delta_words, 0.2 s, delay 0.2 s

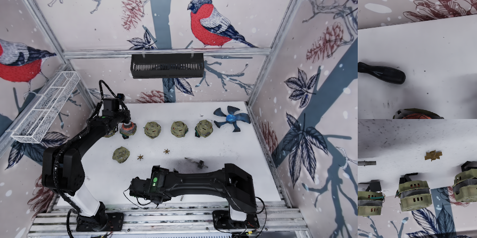R -65 719 301, 6 65 76, -97 -13 19, 64. L -310 687 612, 1 63 77, 99 8 -7, 7. Camera 880, -1 77 64, 100 1 0

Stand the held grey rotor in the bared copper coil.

R right 0 close 1 L left 1 down 10 near 1 tipaway 0 close 7
